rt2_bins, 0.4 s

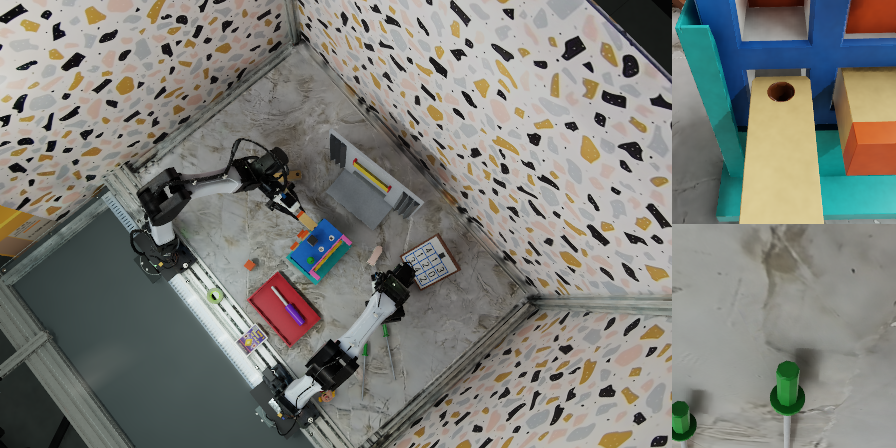R 359 -313 77, -21 -36 -91, 87 -50 -1, 35. L 370 96 100, 12 -90 -42, -99 -13 0, 26. Camera 289 -169 1508, 10 12 -99, 76 -65 0

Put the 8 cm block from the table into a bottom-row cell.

0 128 128 128 128 128 128 157 131 123 129 128 127 130 255
